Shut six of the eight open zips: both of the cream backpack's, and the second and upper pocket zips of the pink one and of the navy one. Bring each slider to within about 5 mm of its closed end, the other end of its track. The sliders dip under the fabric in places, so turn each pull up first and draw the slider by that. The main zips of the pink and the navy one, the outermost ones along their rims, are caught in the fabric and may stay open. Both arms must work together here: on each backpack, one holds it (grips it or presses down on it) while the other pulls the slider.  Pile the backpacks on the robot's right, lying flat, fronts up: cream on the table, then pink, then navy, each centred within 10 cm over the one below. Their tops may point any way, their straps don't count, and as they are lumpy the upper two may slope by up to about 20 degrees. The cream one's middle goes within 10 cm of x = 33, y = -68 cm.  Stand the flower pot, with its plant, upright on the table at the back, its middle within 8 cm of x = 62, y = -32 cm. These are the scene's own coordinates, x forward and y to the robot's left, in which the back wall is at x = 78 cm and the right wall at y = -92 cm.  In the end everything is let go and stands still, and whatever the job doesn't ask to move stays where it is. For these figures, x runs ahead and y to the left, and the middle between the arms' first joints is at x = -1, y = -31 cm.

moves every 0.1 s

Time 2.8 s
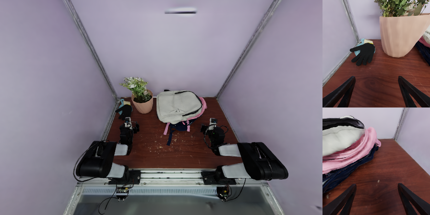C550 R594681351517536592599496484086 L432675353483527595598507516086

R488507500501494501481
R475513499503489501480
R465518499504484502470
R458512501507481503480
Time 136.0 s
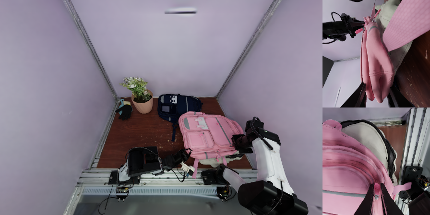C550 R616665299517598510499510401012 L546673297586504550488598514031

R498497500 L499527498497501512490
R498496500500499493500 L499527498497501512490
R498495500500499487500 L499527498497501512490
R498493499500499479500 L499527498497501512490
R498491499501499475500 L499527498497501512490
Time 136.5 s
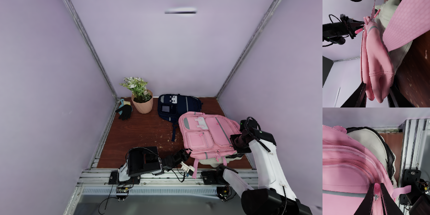C550 R616664299532594509503509400012 L546673297586504551488598513031

R498491500501500475500 L499527498497501512490
R499491500502501476500 L499527498497501512490
R499493500502502485500 L499527498497501513490
R499495499502502492500 L499527498498501513490
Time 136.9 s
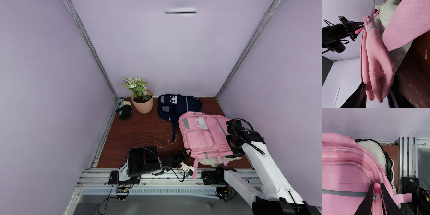C550 R616662299553584509506507400012 L546673297586504551488598513032

R499496499502502498500 L499527498498501513490
R498496500 L498528498498501513490
R498497500 L498527498498501513490
R499497500 L499527498498501513490
R499496501 L499527498498501512490
R499497501 L499527498498501512490
R499496501 L499527498498502513490
R499496501 L499526498498502512490
R499496501 L499526498498501512490
R499496500 L499526498498501512490
R499496500 L499526498498502512490
R499496500 L499526498498502512490
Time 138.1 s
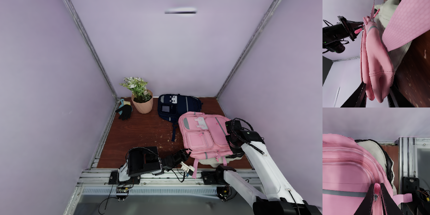C550 R616662299554584509506507400012 L546673297586504551487598513032

R499496500 L499526498498502512490
R499496501 L500525498498502512490
R499497500 L500526498498502512490
R499497500 L499526498498502512490
R499497501 L499526498498502512490
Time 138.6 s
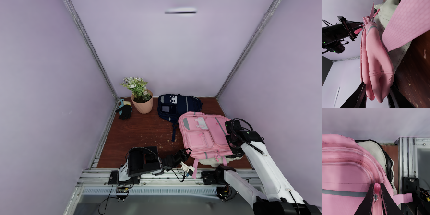C550 R616662299554584509506507400012 L546674297586505551487598513032

R499497501 L499526498498502512490
R499497500502500500514 L500525498498502512490
R499497500502500500510 L500525498498502512490
R500497501502500500505 L500526498498502512490
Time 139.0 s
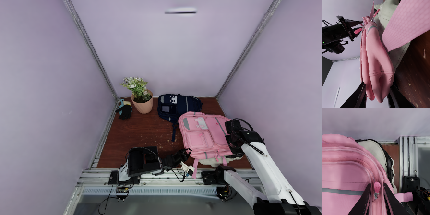C550 R615662299553584510505508400022 L546674297586505551487598513032

R501497501 L499526497498502512490
R502498501 L499526497497502512490
R502497501 L499526498497502512490
R502497501 L500525498498502512490
R502497501498500509505 L500525497498502512490
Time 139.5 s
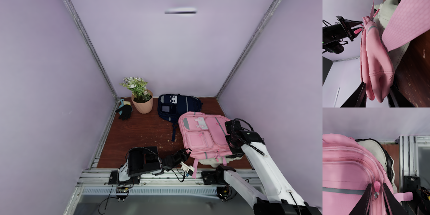C550 R615662299552585510505509401022 L546674297586505551487598513032

R501496501496501519505 L499525498497502512490
R500495501493501531500 L499525498497502512490
R495495503492498539500 L499525497497502512490
R490498503491495545500 L500524497498502511490
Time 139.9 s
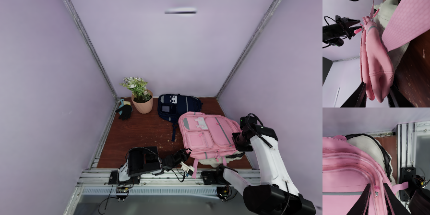C550 R618660299527596501492503400025 L546674297586505551487598513032

R486499503493493547500 L500525498498502511490
R484499501496492535500 L500524498497502511490
R484497500500491521500 L499525498497502511490
R485496498501492511500 L499525497497502511490
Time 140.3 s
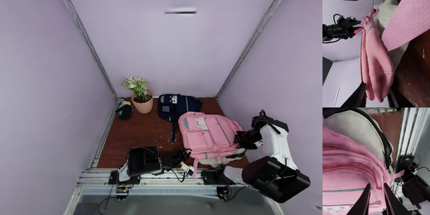C550 R616661299494600496494495400025 L546674297586505551486598513032

R492496498501494505500 L499525498497502511490
R497496499501496502500 L500524498498502511490
R499496500501497501500 L500524498498502511490
R500497500501497501500 L500524498498502511490
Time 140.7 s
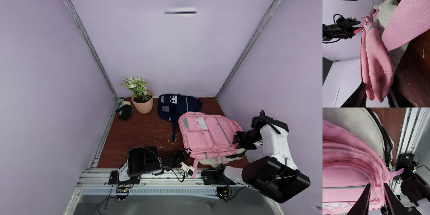C550 R614661299491600496496495400025 L546674297586505551486598513032

R500497500 L499524497497502511490
R501497500 L499524498497502511490
R501497499 L499524498497502511490
R501497499 L500524498498502511490
R501497499 L500524498498502511490
R501497500 L499524498497502511490
R501497500 L499524497497502511490
R501497500 L499524497497502511490
R501497499 L499524498497502511490
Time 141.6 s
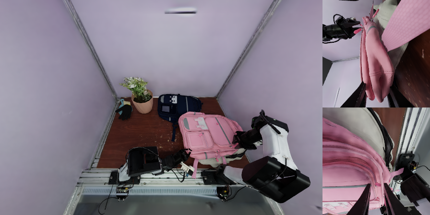C550 R614660299491599496497496400025 L546674297586505551486598513032

R501497499 L499524498497502511490
R501497499 L499524498498502511490
R501498500 L500523498498501511490
R501498500 L500523498498501511490
R501498500 L499523498497501511490
R501498500 L499524498497501511490
R501498500 L499524498497501511490
R501498500 L499524498497501511490
R501498500 L499524498497501511490
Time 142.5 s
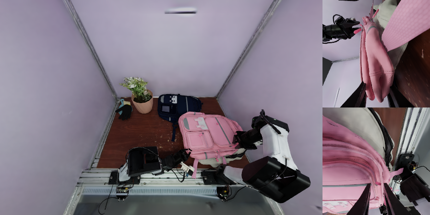C550 R614660299491600496498496400025 L546674297586506551486598513032

L499524498497501511490
L499524498498501511490
L499524498498501511490
R500499499500500500495 L499524498497501511490
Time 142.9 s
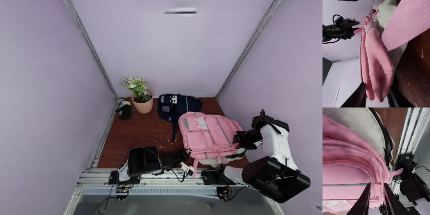C550 R614660299491600496499496400025 L546674297586506551486598513032

R501499500500500500495 L499524498497501511490
R500500500500500500490 L499524498498501511490
R501500500500500500492 L499524498498501511490
L499523498498501511490
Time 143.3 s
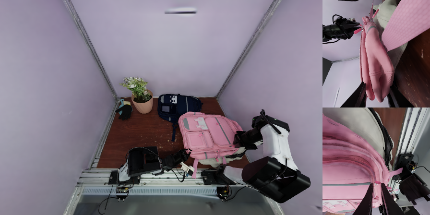C550 R614660299491599496499496400014 L546674297586506551486598513032

L499523498498501511490
L499523498498501511490
L499523498498501511490
R501500501501500499495 L499523498498501511490
R501501501500500499495 L499523498498501511490
R501501502501500499495 L499523498498501511490
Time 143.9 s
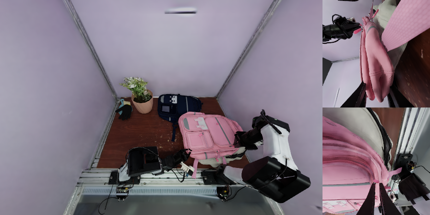C550 R614660298491599495499495400006 L546674297586506551486598513032

R501500503502500499495 L499523498498501511490
R501501503 L499523498498501511490
R501501502 L498523498498501511490
R501501502 L498523499498501511490
R501501502 L498523499498501511490
L498523499498501511490
L498523499498501511490
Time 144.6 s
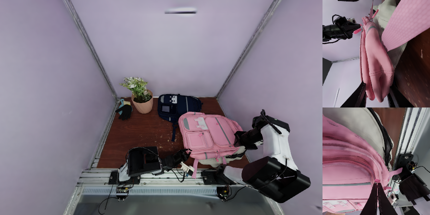C550 R614660299491599496499496400000 L546675297586506551485598513032

L498523499498501511490
L498523499498500510490
L498523499498500511490
L498523499497500510490
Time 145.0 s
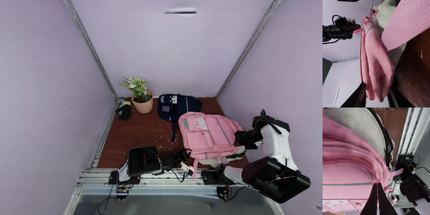C550 R615660300492600497499497400000 L546675297586506551485598513032

R498501499 L498523499497500510490
R499501499 L498523499497500510490
L498523499497500510490
L498523499497500510490
L498523499498500510490
L498523499498500510490
L498523499498500510490
L498523499498500510490
L498522499498500510490
L498522499498500510490
L497522500498500510490
L497522500498500510490
L497522499498500510490
L497522499498500510490
L497522499498500510490
L497522499498500510490
L497522500498500510490
L497522500498500510490
L497522499498500510490
L497522499498500510490
L497522500498500510490
R499500499499500501514 L497522500498500510490
R499500499499500501514 L497521499498500510490
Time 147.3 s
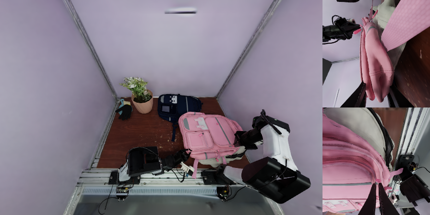C550 R615660299492600497499497400009 L546675297586506550485598513032

R499500499499500501510 L497522499498500510490
L497521500498500510490
L497521500498500510490
L497521499498500510490
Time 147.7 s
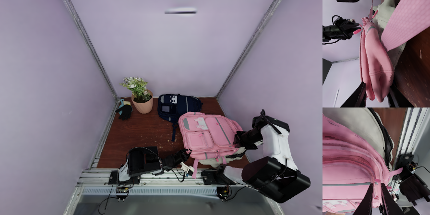C550 R614660299491599496499496400014 L546675297586506550485598513032

R500500500500500500514 L497521500498500510490
R500499501500500499514 L497521500498500510490
R501499501500500499508 L497521500498500510490
R501499500 L497521500498500510490
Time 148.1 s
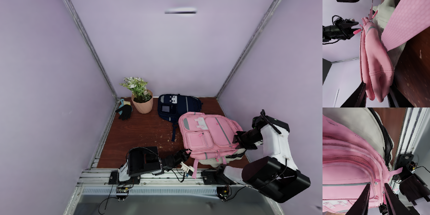C550 R614660299491599496499496400028 L546675297586507550485598513032

L497521500498500510490
L497521500498500510490
L497521500498500510490
L497521500498500510490
L497521500498500510490
L498521500498500510490
L498521499498500510490
L498521500498500510490
L497521500498500510490
L497521500498500510490
L497521500498500510490
L498520500498500510490
L498520500498500510490
L498520500498500510490
L497521500498500510490
L497521500498500510490
L497521500498500510490
L498520500498500509490
L498520500498500509490
L498520500498500509490
L498520500498500510490
L498520500498500510490
L498520499498500510490
L497521499498500510490
L497521499498500510490
L497520500498500510490
L498520500498500509490
R502503501 L498520500498500509490
R503506500 L498520499498500509490
R505508500 L498520499498500509490
R505509500 L498520499498500509490
R503509500 L498520499498500509490
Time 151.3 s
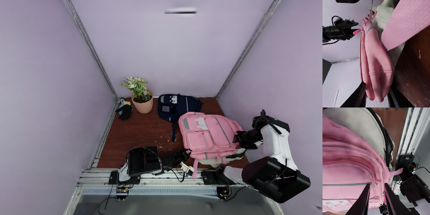C550 R615660300492600497499497400028 L546675297586507550485598513032

R502509499 L498520500498500509490
R502508499 L498519499498500509490
R502507499 L498520500498500509490
R502507498 L498520499498500509490
R501507498 L498520499498500509490
R501507498 L498520499498500509490
R501507498 L498520500498500509490
R501507499 L498519500498499509490
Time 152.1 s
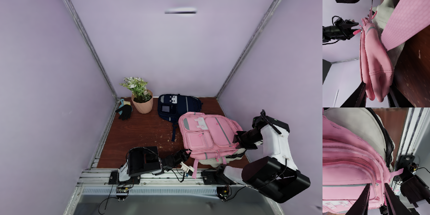C550 R615660300492600497499497400028 L546675297586507550485598513032

R501507499 L497520499498499509490
R501506499 L497520499498500509490
R501505499 L498520499498500509490
R501505499 L498519499498500509490
R501505499 L498519499498500509490
R501505499 L498520499498500509490
R501505499 L498519499498500509490
R501505499 L498519499498500509490
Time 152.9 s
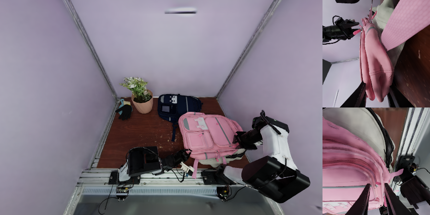C550 R615661299492600497499497400028 L546675297586507550484598513032

R501503500 L497520499498500509490
R500502500 L498519500498500509490
L498519500498499509490
L498519500498499509490
L497520500498499509490
L497520499498500509490
L498519499498500509490
L498519499498500509490
L498519499498500509490
L498519499498500509490
L498519499498500509490
L498519499498500509490
R500500500500500500495 L498519499498500509490
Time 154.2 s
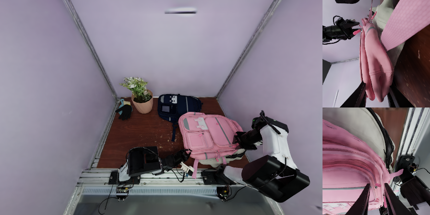C550 R615662299491600496499496400027 L546676297587507550484598513032

R500500500500500500495 L498519500498500509490
R500500500500500500490 L497519500498500509490
R500500500500500500491 L497519500498500509490
R500500500500500500494 L497519500498499509490
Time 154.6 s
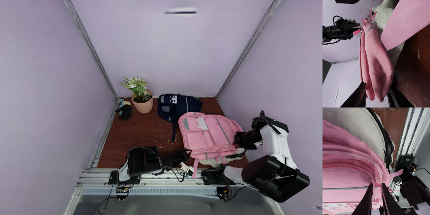C550 R616662299491600496499496400015 L546676297587507550484598513032

L498518500498499509490
L498518500498499509490
L498519499498500509490
L498519499498500509490
R500500501501500501495 L498519499498500509490
R500500501501500501495 L498519499498500509490
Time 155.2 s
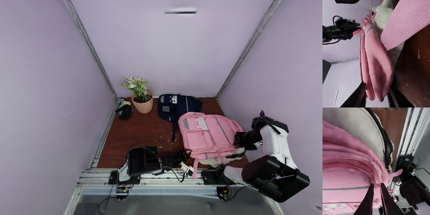C550 R616662299491600495499495400012 L546676297587507550484598513032

R500500502501500500494 L498519499498500509490
R500500502501500500495 L497519499498500509490
R500500502501500500495 L498519499498500509490
R500500502501500500505 L498519499498500509490
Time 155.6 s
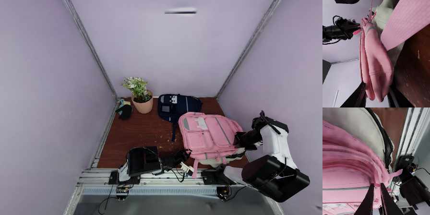C550 R616662299491599495499495400011 L546676297587508550484598513032

L498518499498500509490
L498519499498500509490
L498519499498500509490
L498519499498500509490
L498519499498500509490
L498519499498500509490
L498519499498500509490
L497519499498500509490
L497519499498500509490
L498519499498500509490
L498518500498500508490
L498518500498500508490
L498518499498500509490
L498518499498500508490
L498518500498500508490
L498518500498500508490
L498518499498500508490
L498518500498500508490
L498518500498500508490
L498518499498500508490
L498518499498500508490
L498519499498500508490
L498518500498500508490
L498518500498500508490
L498518499498500508490
L498518500498500508490
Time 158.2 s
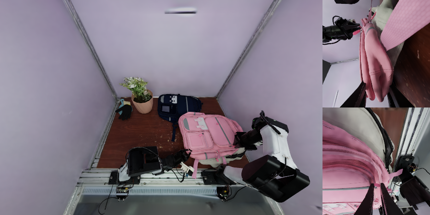C550 R616662299491599496499495400012 L546676297587508549484598513032

R499497499500500495490 L498518499498500508490
R497495499500500490490 L498518499498500508490
R498494499500499483490 L498518500498500508490
R500493500501499479490 L498518499498500508490
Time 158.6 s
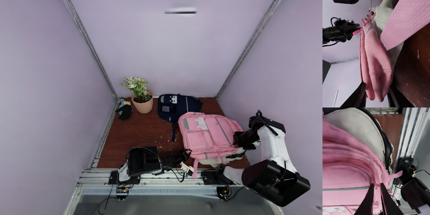C550 R615662299502600495499495400011 L546676297586508550484598513032

R503493501501496478490 L498518499498500508490
R505493501502493479490 L498518499498500508490
R519493507504479476490 L498518499498500508490
R531493513506466474490 L498518499498500508490
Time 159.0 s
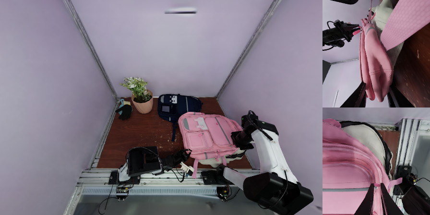C550 R617661300523597499508497400011 L546676297586508550483598513032

R536493518506461477490 L498518499498500508490
R536493521505460480490 L498518499498500508490
R533494525503460487490 L498517500498500508490
R531494528502460491490 L498518500498500508490
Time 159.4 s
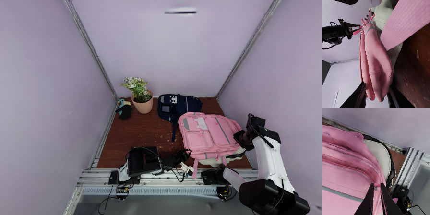C550 R626661305534593515541500409011 L546676297586508550483598513032

R528494532501460494490 L498517500498500508490
R526495534501460495490 L498518499498500508490
R523494537501460496490 L498517500498500508490
R520494539502460496490 L498517499498500508490
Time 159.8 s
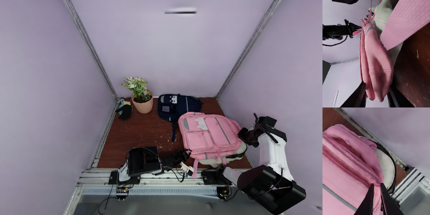C550 R634661312526593526568501427011 L546676297586508550483598513033

R517494541502460496490 L498517500498500508490
R514494542502461496490 L498517500498500508490
R510495543503461496490 L498517500498500508490
R507495542503461497490 L498517499498500508490
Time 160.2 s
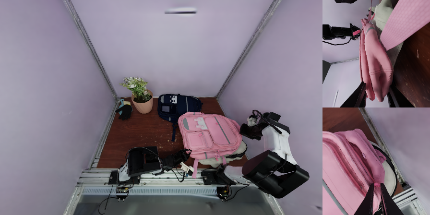C550 R638661323516593533589501454011 L546676297586508550483598513033

R503495542503461497490 L498517499498500508490
R500495542503462498490 L499517499498500508490
R496495541503462499490 L499517499498500508490
R492495540503463499490 L498517499498500508490
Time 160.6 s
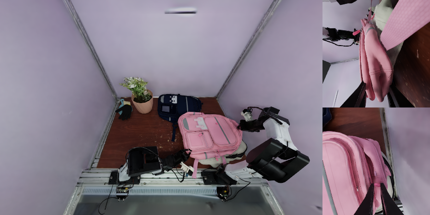C550 R639661334503593537599502487011 L546676297586508550483598513033

R488496539503463499490 L498518499498500508490
R485496539503462500490 L498518499498500508490
R480496541501459499490 L498517499498501507490
R477496542499457498490 L498516499499501507490
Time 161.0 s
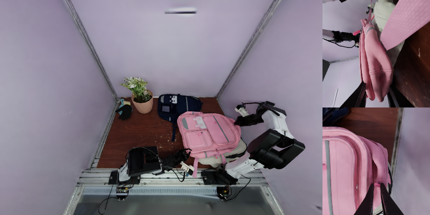C550 R637661343491594532599504514011 L546676298585508553483598512033

R473497541498456497490 L499517497498502508490
R470499538498456496490 L500517494499504508490
R467500532497455494490 L501517491499506508490
R466499525495455493490 L504516488500508508490
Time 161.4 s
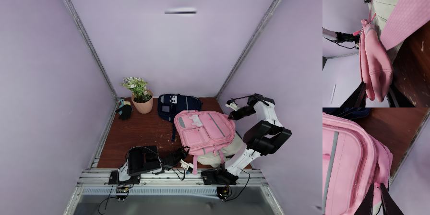C550 R631662355483596524589504545012 L544676302581509558483598508033

R463498519492454489490 L506515485501510509490
R457499518489453488490 L507514484501510509490
R453499511489456483490 L506515485501510509490
R452500501488459481490 L507515485501510509490
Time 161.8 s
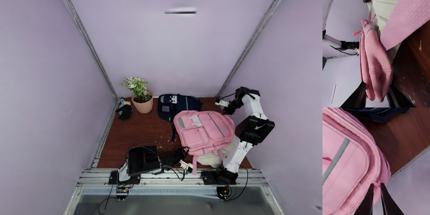C550 R622662367491598516565493576012 L543677301581509558483598508033

R452501491487461479490 L507515485501510509490
R452502485483462479490 L508515486501509508490
R453503477480463478490 L508514488501509508490
R454503471477465478490 L508514489501509508490
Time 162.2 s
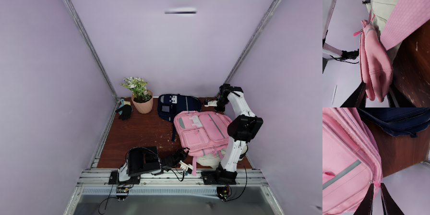C550 R608662372511598514531483593012 L543677300582510557482598510033

R456505465477467477490 L508514490500508508490
R460506460477469477490 L509514489499508507490
R469506456479474482490 L509514489499508507490
R477504454481479488490 L508513490500508507490
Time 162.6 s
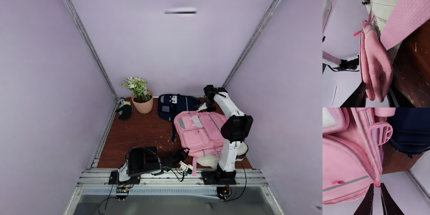C550 R595663372530594516497484599012 L543677300582510556482598509033

R490504455482488494490 L508513491500508507490
R496503458482494497490 L508513491500508507490
R499503461482497498490 L507513491500507507490
R499503463483498499490 L507513492500506507490
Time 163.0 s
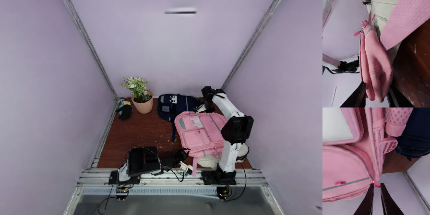C550 R594663370532593517491486599012 L544677299583510554482598509033

R499503463483498499490 L507513492500506507490
R498503463483498499490 L507513492500506507490
R498503463483498499490 L506513493500506507490
R499503463483498499490 L506513493500506507490
R499503463483498499490 L506513493500506507490
R499503463483498499490 L506513493500506507490
R498503463483498499490 L506513493500506507490
R498503464484498499490 L506513493500506507490
R499503464484499499490 L506513493500506507490
R499503465484499499490 L506513493500505507490
R499502465484499499490 L505513493500505507490
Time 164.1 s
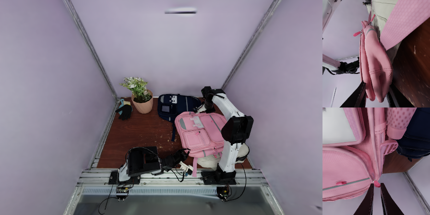C550 R594663370533593516490487599012 L544677299584510554482598510033

R498502466485499499490 L505513494500505507490
R498502466485499499490 L504513495501505507490
R498502466485499499490 L504513494501505507490
R499502466485499499490 L505513494500505507490
R499502466485499500490 L505513494500505507490
R499502466485499500490 L504513494501505507490
R499502467485500500490 L504513494500505507490
R500502467485500500490 L504513494500504507490
R500502467485500500490 L504513494500504507490
R500502467485500500490 L504513495500504507490
R492501475490498499490 L504513495501504507490
R487500481494496499490 L503513495501504507490
R484499486497495498490 L504512495500504507490
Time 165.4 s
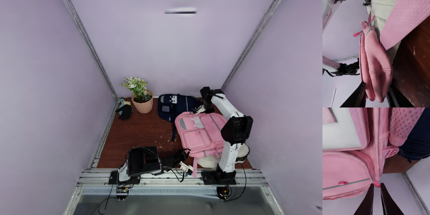C550 R592663369534592516486488598012 L545677298584510553482598510033

R484499491500496499490 L503512496500504507490
R487499494 L503512495500504507490
R484499493499496502490 L503512495500504506490
R481499492499495503490 L503512495500504506490
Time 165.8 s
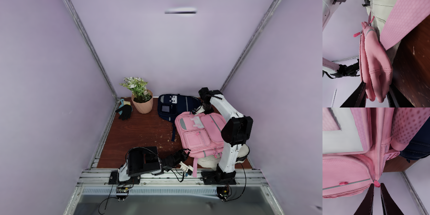C550 R591663369538591518485487598012 L545677298584511553481598511033

R479499490499495503490 L503512496500504506490
R477499489498494504490 L503512496499503506490
R475499488498493505490 L503512496499503506490
R472499487497493506490 L503512496499503506490
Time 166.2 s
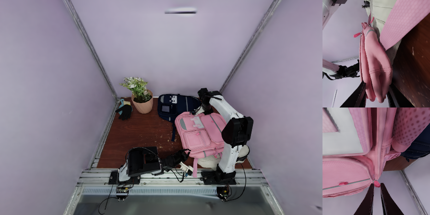C550 R591663368540589520483485598012 L545678298585511552481597511033

R473499487497493506490 L503512497499503506490
R473499488496493507490 L502512498499503505490
R474499488496493507490 L502511498499502505490
R474499488496494508490 L502511499499502505490
